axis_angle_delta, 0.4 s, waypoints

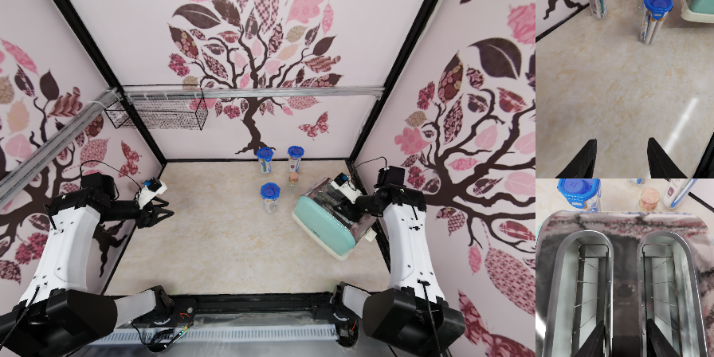R 280 -314 236, 48 38 -79, 65 -76 3, 36. L 269 288 252, 44 -57 -70, -78 -62 1, 47. Camera -58 -58 796, 64 0 -77, -2 -100 -1

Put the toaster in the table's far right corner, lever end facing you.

right position: 11.1 -7.7 -1.7; rotation: 0.01 0.09 -1.00 33.3; gripper: 0.0
left position: 0.0 0.0 0.0; rotation: -0.89 -0.36 -0.29 0.2; gripper: 4.7
